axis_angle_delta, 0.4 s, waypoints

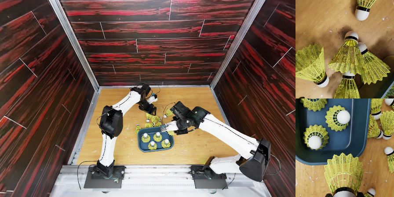R 208 -103 193, 21 22 -95, 96 16 25, 24. L 371 38 120, -3 -40 -92, -63 -71 32, 78. Camera -118 45 884, 63 2 -77, 0 -100 -2

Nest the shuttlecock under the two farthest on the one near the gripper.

right position: -2.8 -0.6 -0.4; rotation: -0.12 0.93 -0.34 16.2; gripper: 1.8
left position: -0.2 -0.6 -0.6; rotation: 0.21 -0.63 -0.75 41.0; gripper: 7.7
